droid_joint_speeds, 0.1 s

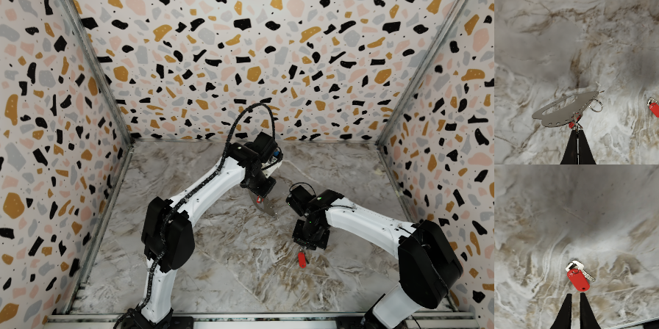R joints 36 95 65 -60 0 60, 226 -136 62, -1 -1 -100, -39 -92 1, 9. L joints -38 116 112 -64 4 3, 370 5 168, 25 -29 -93, -66 -75 5, 2. Camera -115 75 875, 64 -2 -77, -1 -100 2

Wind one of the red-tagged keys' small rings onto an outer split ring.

[0.00, 0.00, 0.00, 0.00, 0.00, 0.00, 0.92, -0.02, 0.32, 0.54, -0.36, -0.09, -0.92, 1.00]
